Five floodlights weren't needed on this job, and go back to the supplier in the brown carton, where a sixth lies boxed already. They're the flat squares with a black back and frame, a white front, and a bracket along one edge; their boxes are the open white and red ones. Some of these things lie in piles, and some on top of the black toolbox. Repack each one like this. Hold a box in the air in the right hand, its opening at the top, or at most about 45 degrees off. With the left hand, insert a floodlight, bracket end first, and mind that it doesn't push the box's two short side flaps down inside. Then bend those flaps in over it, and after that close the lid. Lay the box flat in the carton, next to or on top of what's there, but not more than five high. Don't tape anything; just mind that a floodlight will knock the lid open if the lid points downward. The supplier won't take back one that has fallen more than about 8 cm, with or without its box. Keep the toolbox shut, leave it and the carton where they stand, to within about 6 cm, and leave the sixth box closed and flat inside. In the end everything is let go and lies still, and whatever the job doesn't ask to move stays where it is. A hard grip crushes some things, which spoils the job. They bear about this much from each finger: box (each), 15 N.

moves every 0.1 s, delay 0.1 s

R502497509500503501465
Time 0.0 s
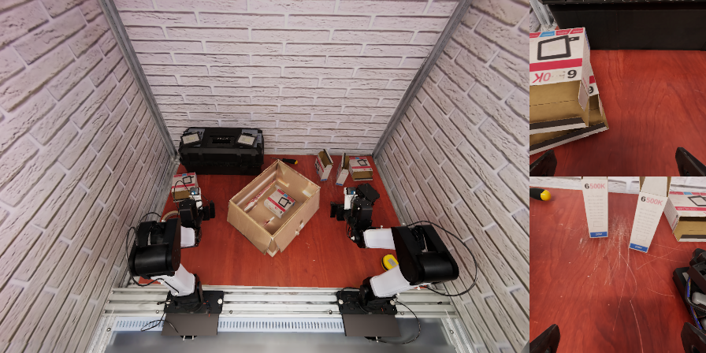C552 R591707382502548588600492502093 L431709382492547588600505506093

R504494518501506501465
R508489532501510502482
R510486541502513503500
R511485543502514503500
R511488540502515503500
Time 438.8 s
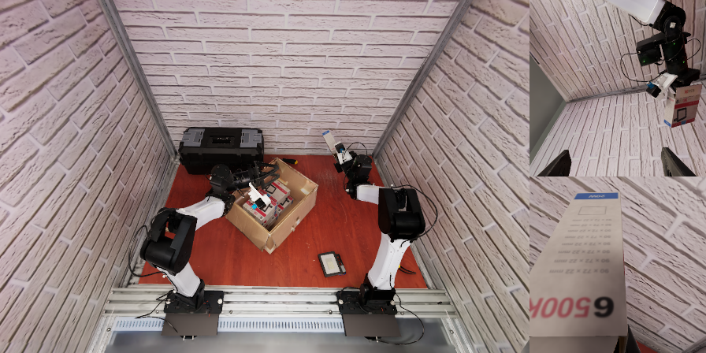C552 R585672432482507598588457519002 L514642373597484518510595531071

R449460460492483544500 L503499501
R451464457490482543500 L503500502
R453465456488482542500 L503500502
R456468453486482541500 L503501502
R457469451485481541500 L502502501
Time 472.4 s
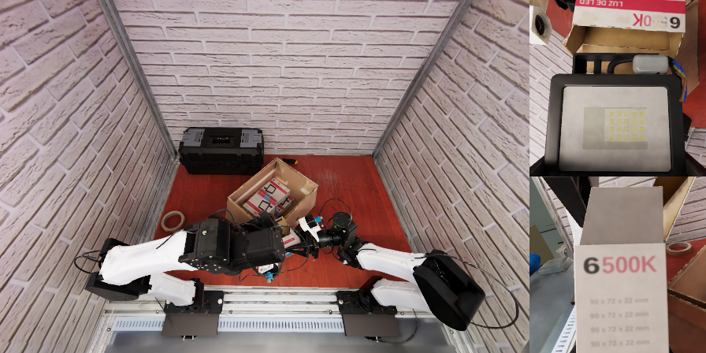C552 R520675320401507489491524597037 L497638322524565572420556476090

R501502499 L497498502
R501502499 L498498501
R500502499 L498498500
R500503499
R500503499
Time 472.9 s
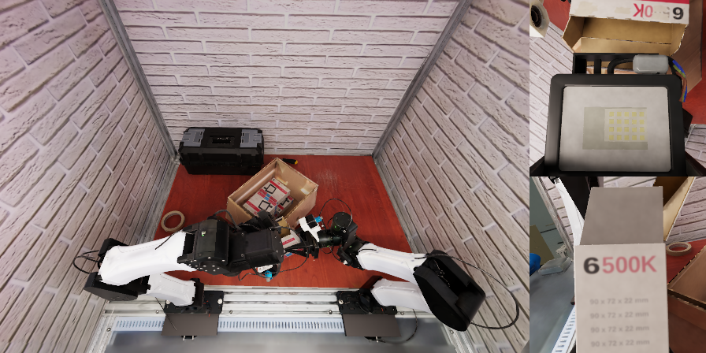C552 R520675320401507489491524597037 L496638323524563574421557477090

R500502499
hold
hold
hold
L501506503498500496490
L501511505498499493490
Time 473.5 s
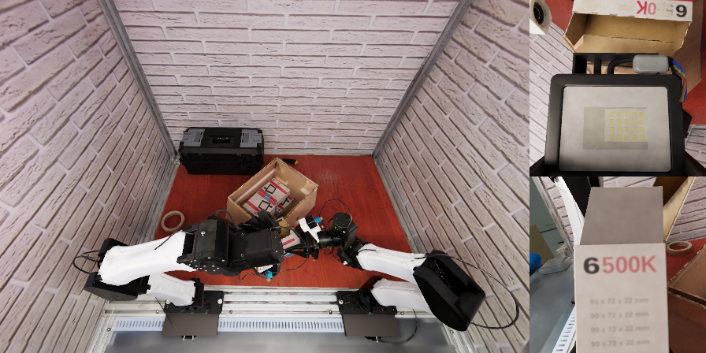C552 R520676320401507488491524597037 L496638323524563574422558476090

L501514506497499491490
L504511505497500491490
L508508504497502493490
L510508504497503495490
L510508504498503497490
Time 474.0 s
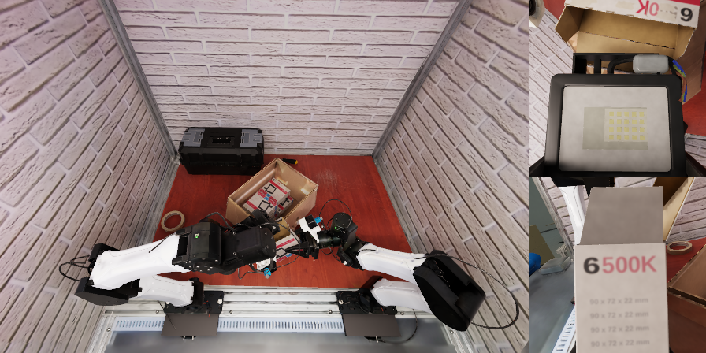C552 R520676320401507488491524597037 L495642325527562574428564473090

L510509504498503498490
L509508503498503498490
L508505502498503498490
L506503500499503499490
L506501499499503499490
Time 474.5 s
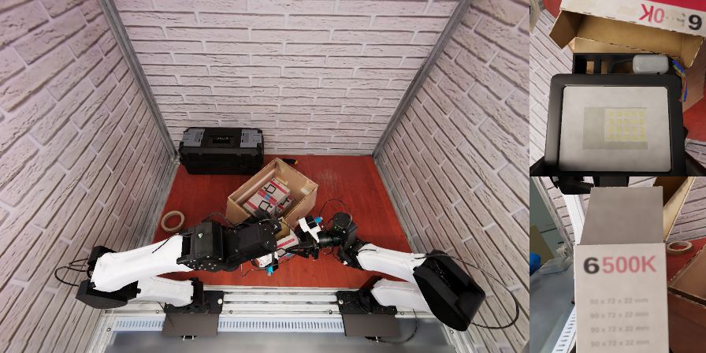C552 R520676320401507489491524597037 L497645327528562573429565473090

L504502499
L504502499
L504502499
L503502499
L502501500
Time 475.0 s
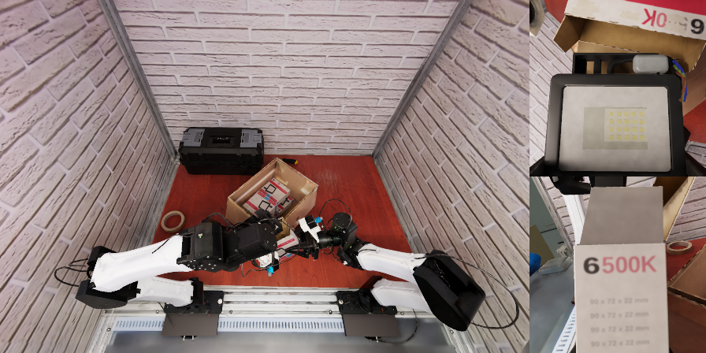C552 R520676320401507489491524597037 L497645326530562572428565474090

hold
hold
hold
hold
hold
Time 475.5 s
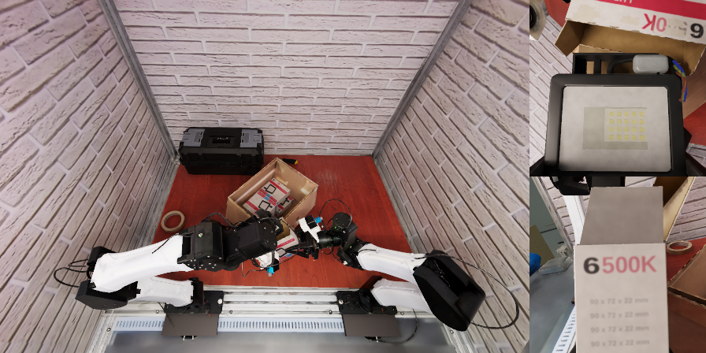C552 R520676320401507489491524597037 L498645326530563572428565474090

L502504501
L504508502
L506511502
L507511502500499499490
L502509501
L496508499
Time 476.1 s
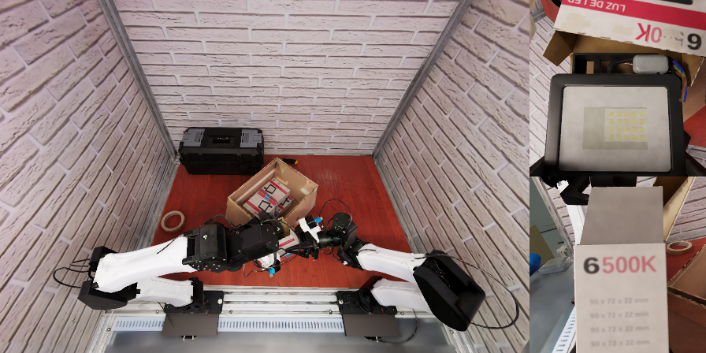C552 R520676320401507489491524597037 L499649327530563572428564474090

L491506498
L489505497
L496503498499500502490
L503502500499501507490
L508501501498502511490
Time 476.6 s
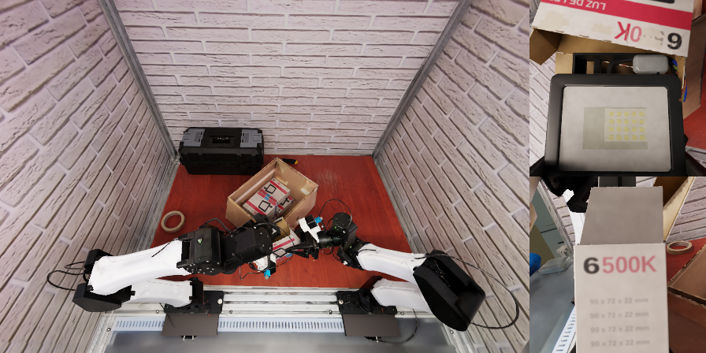C552 R520676320401507488491524597037 L496651326530563572428564474090

L508499501498503513490
L506497500498504514490
L504497500498504515490
L501499500499503512490
L500499500499502509490
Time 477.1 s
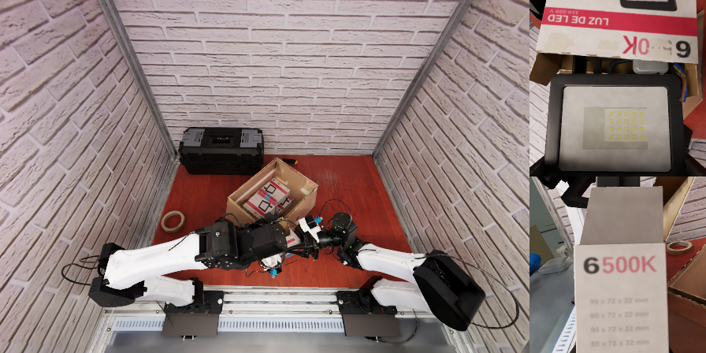C552 R520676320401507488491524597037 L501650327524568570419553476090

L500499500499501506490
L502496501499500504490
L502497501499500503490
L499498500500500503490
L498499499500500504490
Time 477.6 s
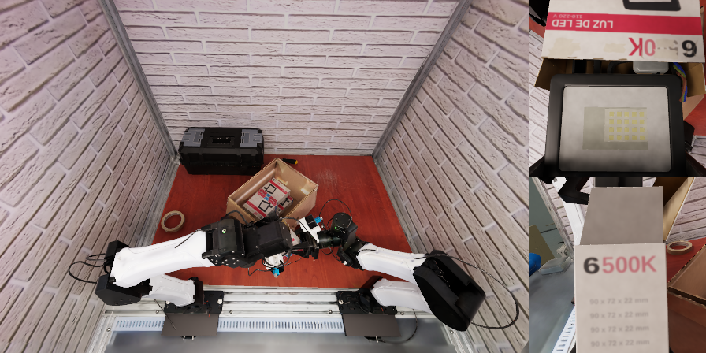C552 R520676320401507488491524597037 L502650327523569569418551476090

L498499500500500503490
L498499500500500503490
L498499500500500503490
L498499500
hold
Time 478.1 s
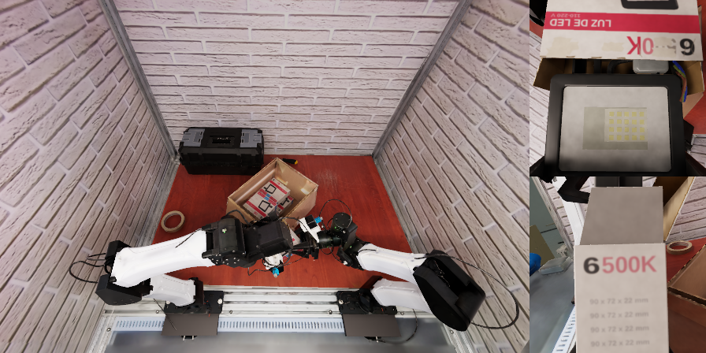C552 R520676320401507488491524597037 L502650327522569569417550476090

hold
hold
hold
hold
hold
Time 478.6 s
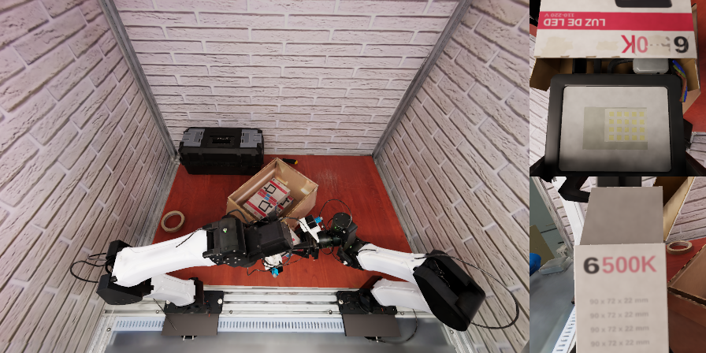C552 R520676320401507488491524597037 L502650327520570569416549476090

L503502500
L505505500
L507507500
L508509500
L511512499
L512516499
L513518498
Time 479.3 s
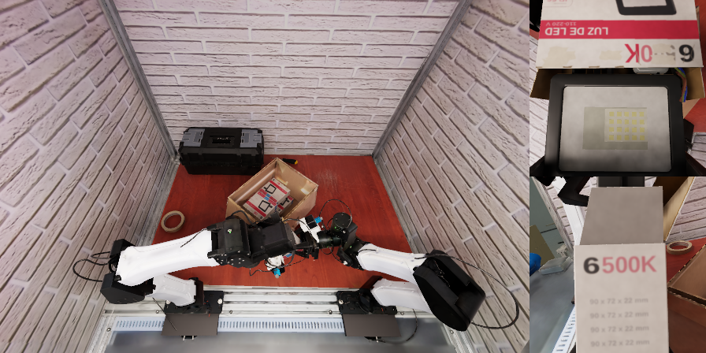C552 R520676320401507488491524597037 L504652327520570569415547476090

L512517498
L511515498
L507511499500498497490
L506511499
L505511499
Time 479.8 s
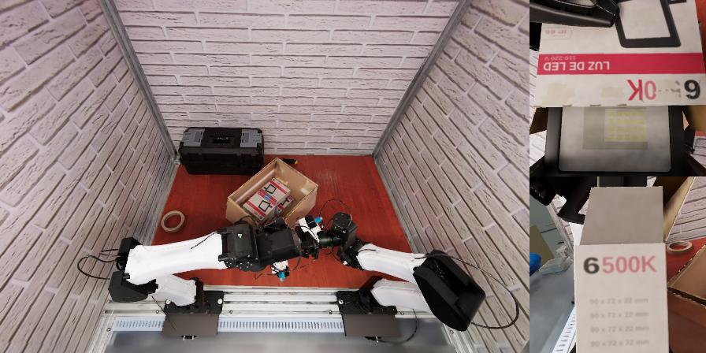C552 R520676320401507488491524597037 L507656326520570569415548476090

L506513498
L506514498
L505512498
L504509499
L502507499
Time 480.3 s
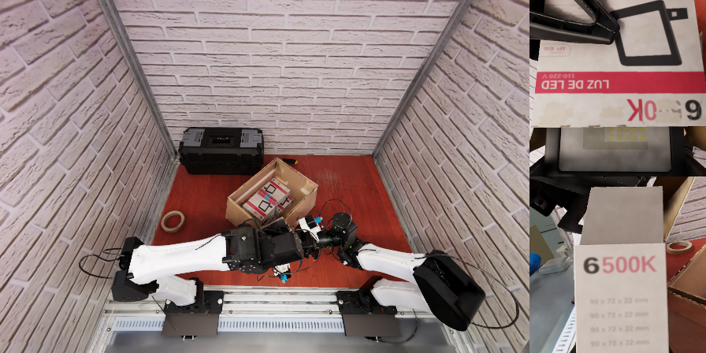C552 R520676320401507488491524596037 L508659326520570568415548476090

L502506500
L501507500
L501507500
L501505500
L501502500
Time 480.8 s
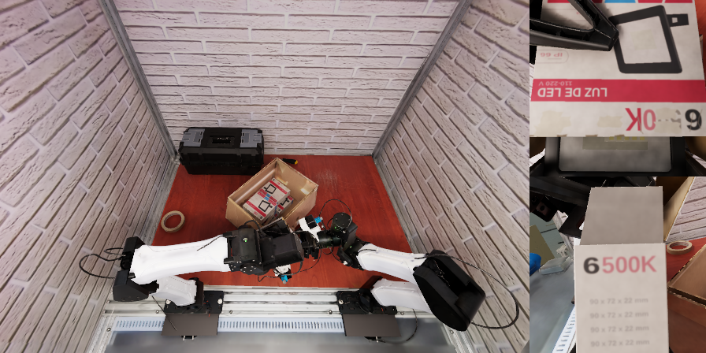C552 R520676320401507488491524596037 L508660326520570569416548476090

hold
hold
hold
hold
hold
L500500499500501501514
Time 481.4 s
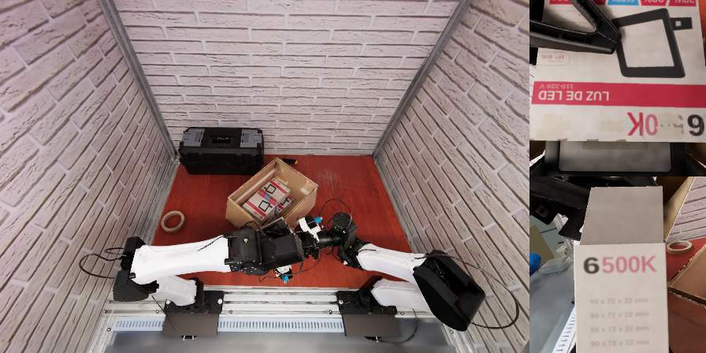C552 R520676320401507488491524596037 L509660326520569569417549475090

hold
hold
hold
R500497500
R500496500
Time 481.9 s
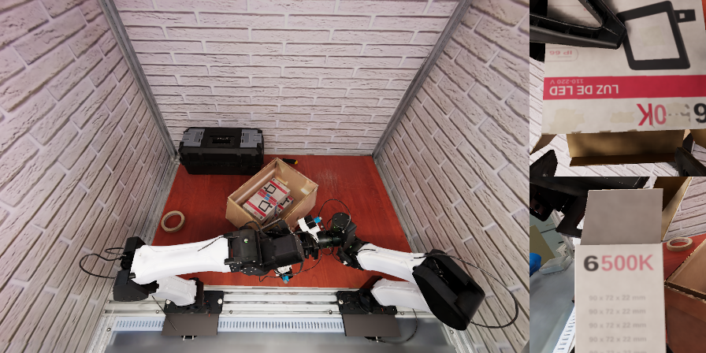C552 R520677320401508489491526596037 L509660326520569570417550475092

R500496500
R500496500
R500496500
R500496500
R500497500 L495495499
R500497500 L492488499
L488483497
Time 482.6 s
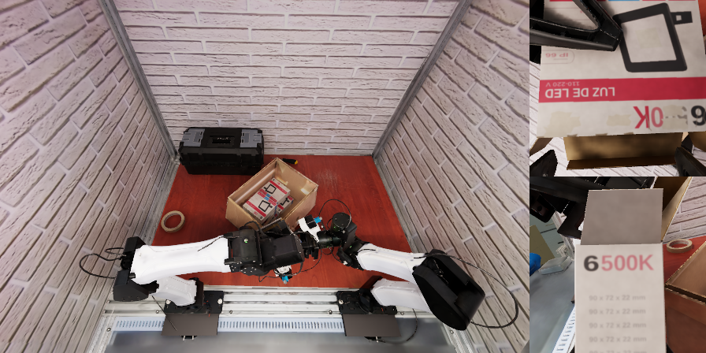C552 R520676320401507489491525596037 L508660326520569569416548476092

L485479497
L484485495498501499500
L485492494497501499500
L488498493496502499500
L490501493496502499500
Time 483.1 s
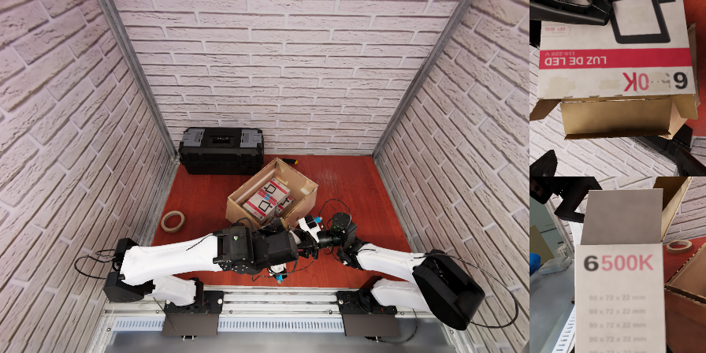C552 R520676320401507489491525596037 L504655325521570568416548476092

L490503493496502500500
L490505493497502501500
L492505494497501501500
L494504496
L496503498
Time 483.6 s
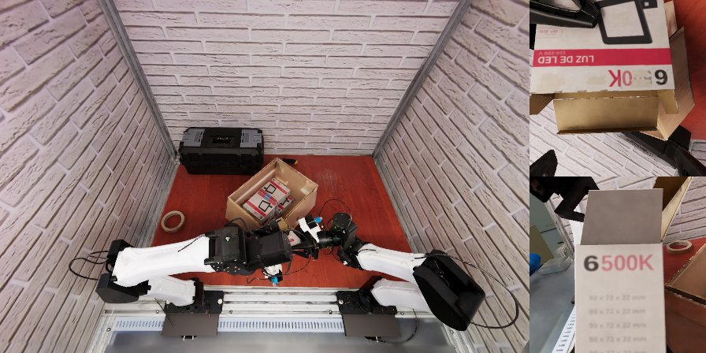C552 R520676320401507489491525596037 L502655323522572566416548476092

L496503498
L496502499
L496502499
L497502499
L498501499
hold
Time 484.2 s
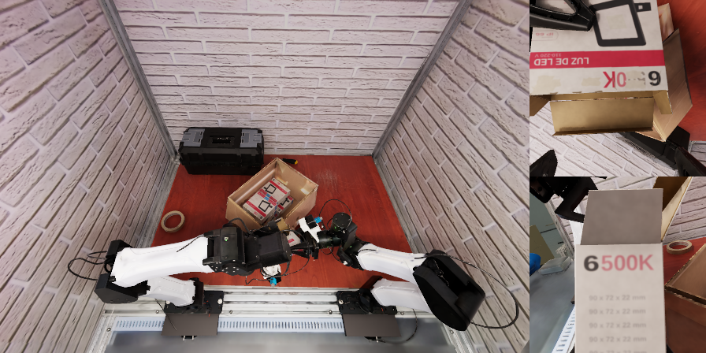C552 R520676320401507489491525596037 L501656322522572565415548476092

hold
hold
hold
L496505501500500499460
L492510501500500498460
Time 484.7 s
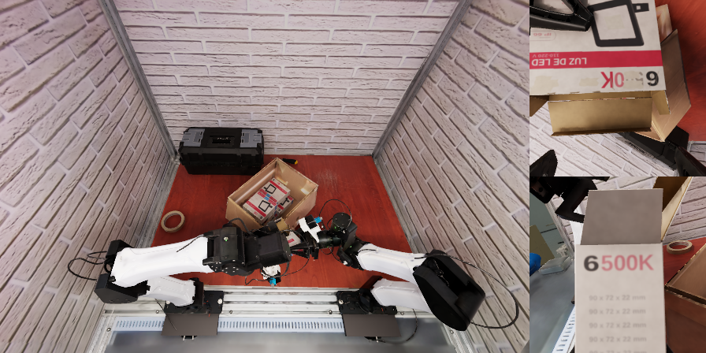C552 R520676320401507488491525596037 L501656322522573565415547476075

L491513501500500497475
L493511502500500496500
L495511503500500495500
L496512504500501495500
L501509502501501496500
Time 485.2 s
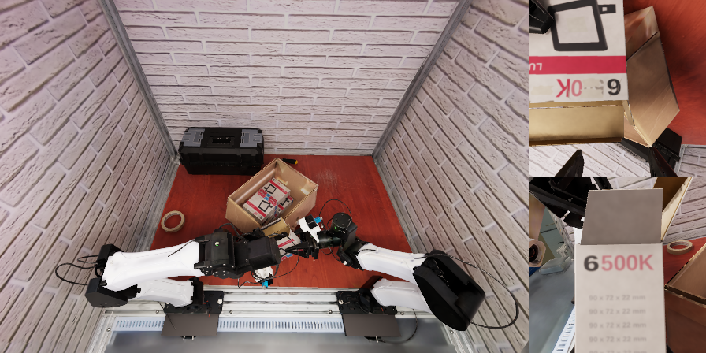C552 R520676320401507488491525596037 L495663322522573564416548474051

L507506501501502497500
L514505500501502497500
L516508500
L517511499
L518512499
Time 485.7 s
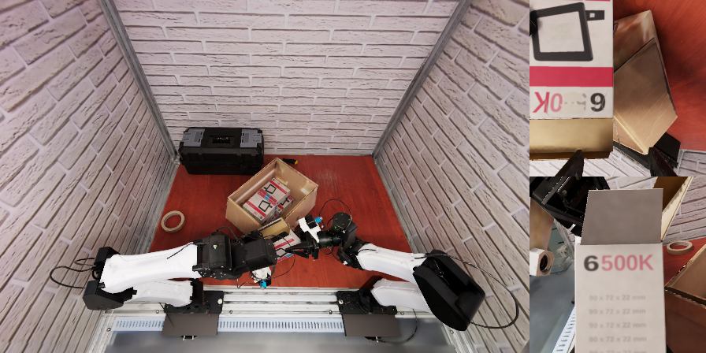C552 R520676320401507488491525596037 L496667322524573564417549474051

L515507499
L511502501
L511494503
L512490505
L514486506
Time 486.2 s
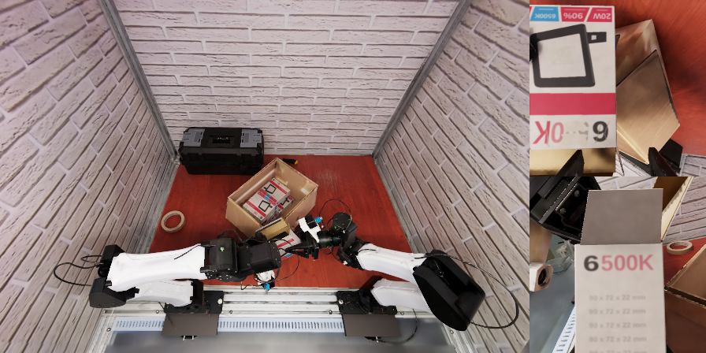C552 R520676320401507488491525596037 L498669322524573564417549475051

L516481507
L517482507
L516486506
L515490505
L513492505
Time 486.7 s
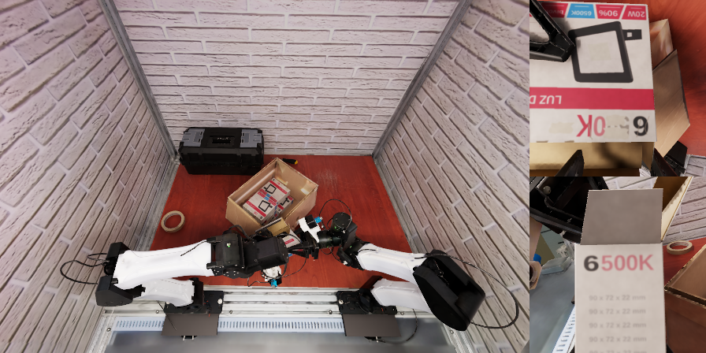C552 R520676320401507488491525596037 L503665323525573564418551474051

L510492504
L508493504
L507493503
L507496503
L508498502
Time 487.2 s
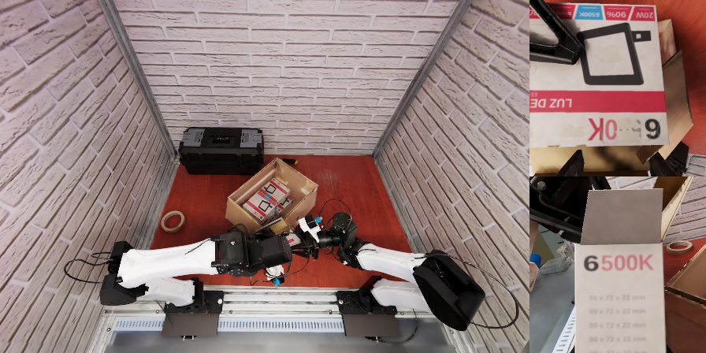C552 R520676320401507488491525596037 L504665323524573564417550474051

L509500502
L510502502
L510502502
L509502502
L508501501
L507501501
L507501501
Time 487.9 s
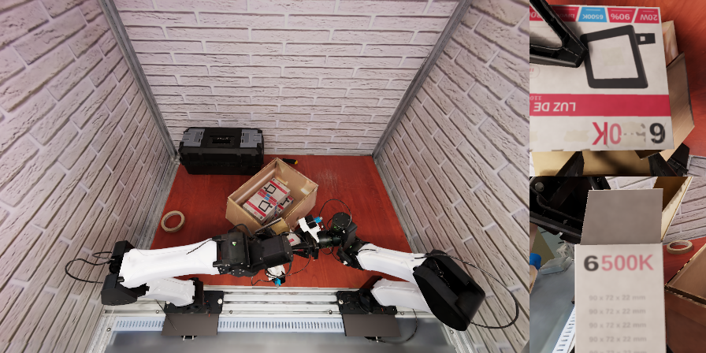C552 R520676320401507488491525596037 L505665324525573564418551474051

L507501502
L506501502
L504500501
hold
hold
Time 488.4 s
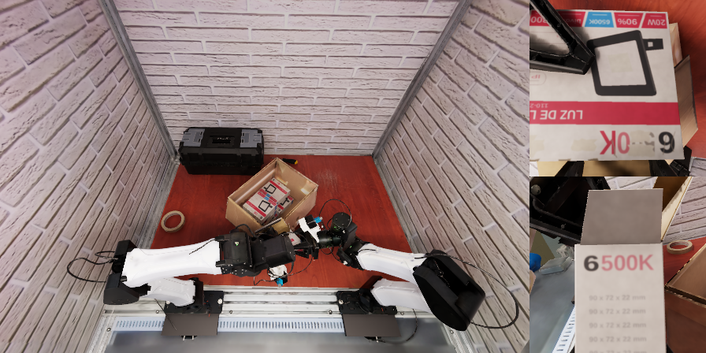C552 R520676320401507488491525596037 L507665324526572564418551475051

hold
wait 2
L493487502
L487475505
L498467507
L511463509
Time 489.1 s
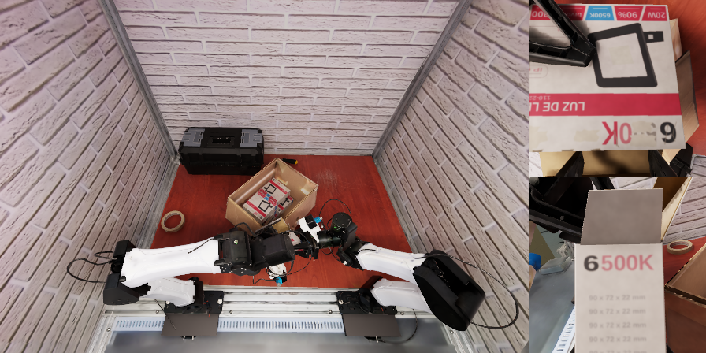C552 R520676320401507488491525596037 L506661325526572565418551476051

L524469509
L528476509
L519488505498500503500
L509495501
L501503498
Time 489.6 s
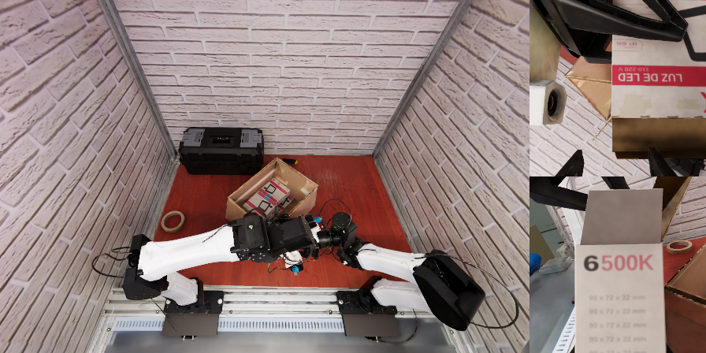C552 R520676320401507488491525596037 L517653329525571565418551476051

L501504497
L503505497
L504507497
L504509497
L505509497
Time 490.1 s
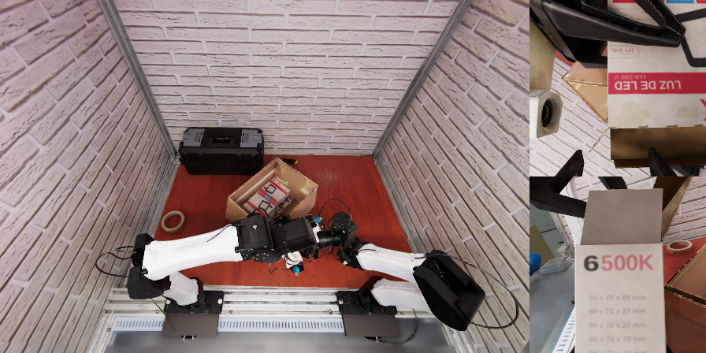C552 R520676320401507488491525596037 L517655329524572565417549476051

L505507497
L505503498
L504501498
L503500498
L502500498
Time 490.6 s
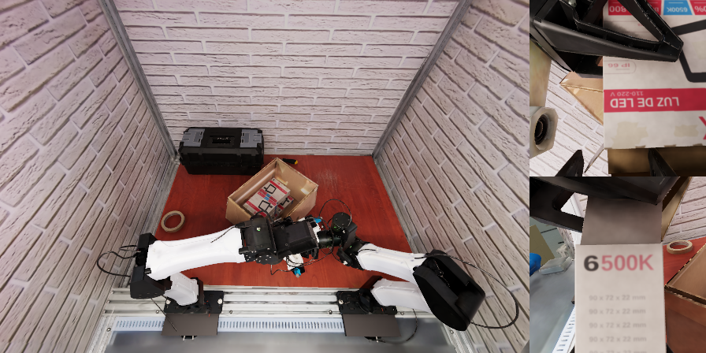C552 R520676320401507488491525596037 L518656328524573565416549476051

hold
hold
hold
hold
hold
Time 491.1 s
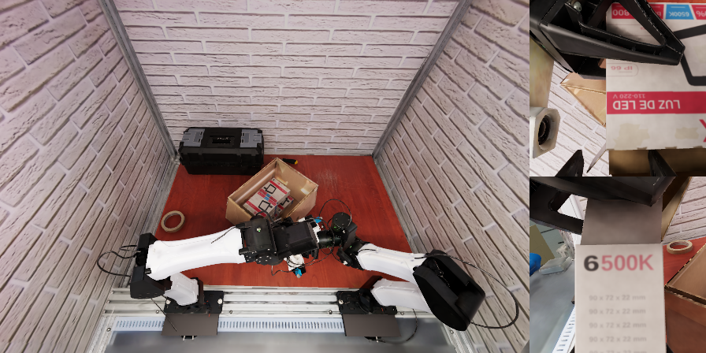C552 R520676320401507488491525596037 L518656328524573564417550475051

hold
L495501499
L489501499
L484502498
L481498497
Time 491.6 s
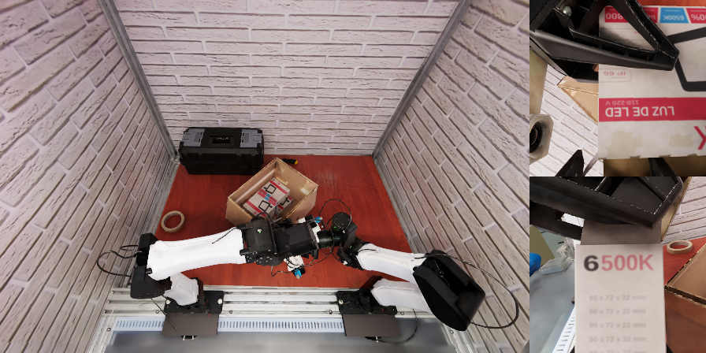C552 R520676320401507488491525596037 L517659327523573564417549474051

L481498497
L484501497
L487503497
L489503498
L493500499
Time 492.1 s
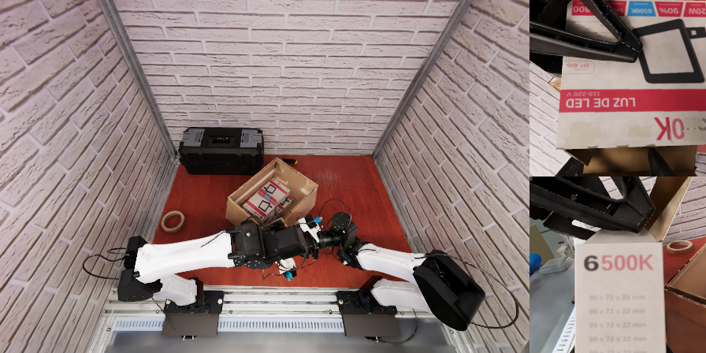C552 R520676320401507488491525596037 L511661326523573564417549474051

L495498499
L499498499
L500499499
L502501499
L503502500
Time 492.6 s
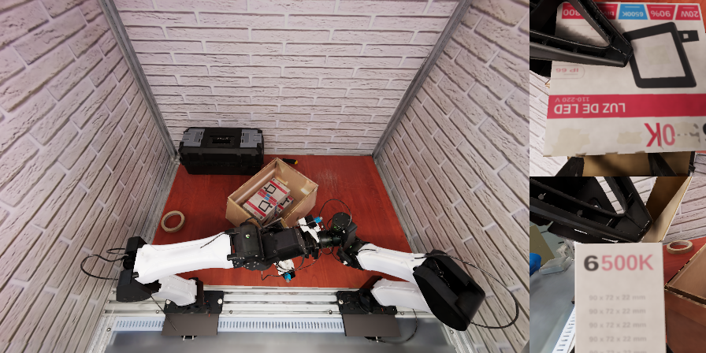C552 R520676320401507488491525596037 L512661326524573564417549474051

L502501500
hold
hold
hold
hold
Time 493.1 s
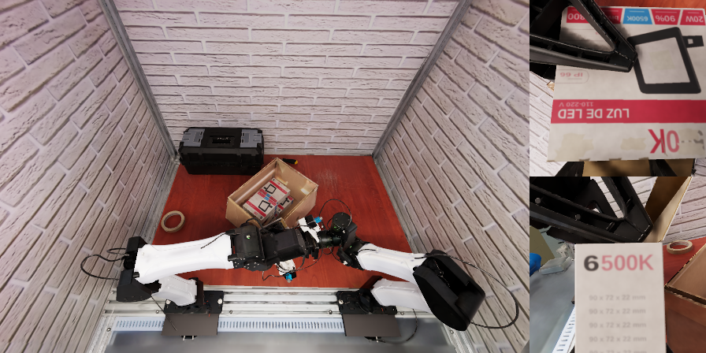C552 R520676320401507488491525596037 L512662326525573564418550474051

L492492498498503499500
L485483497495504498500
L478477497490508497527
L473473498486510496527
L476478502483513495516
L480487502481517495500
L487499510482518496500
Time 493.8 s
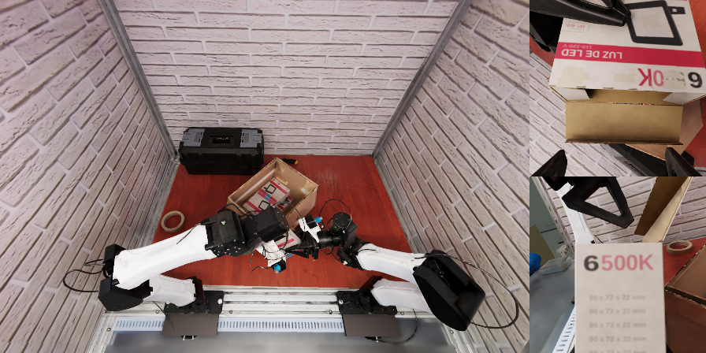C552 R520676320401507488491525596037 L503655330532579552420552470077

L495505515484519496500
L502507517486518495500
L509508519488518494500
L516508512492516494500
L519507505497513494500
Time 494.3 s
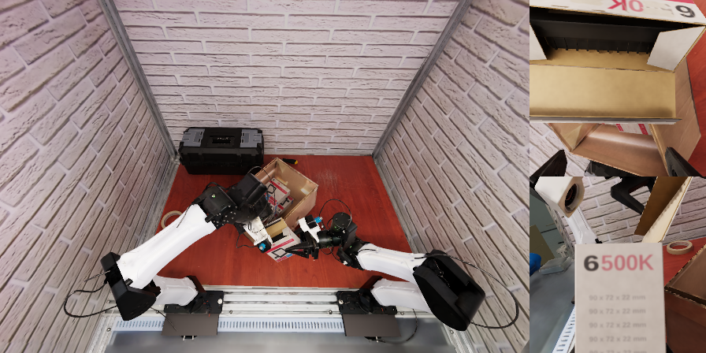C552 R520676320401507488491525596037 L499662340537587532418547468077

L521506498500510494500
L519510496500507495500
L513503488499506496500
L509493482499504497500
L506487477499503497500
